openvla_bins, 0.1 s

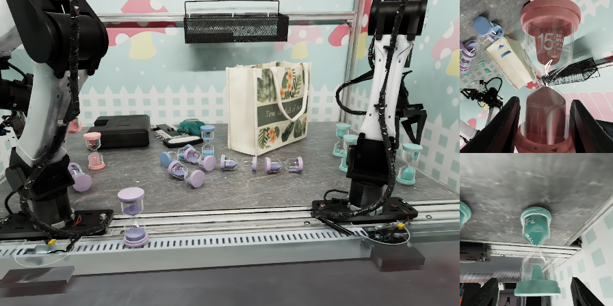R 438 -26 804, 16 98 -14, 95 -12 28, 63. L -374 -106 744, 44 5 90, -61 -72 34, 41. Camera 346, 0 -94 -34

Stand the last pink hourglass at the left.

128 128 128 128 128 128 176 122 131 126 120 120 119 0
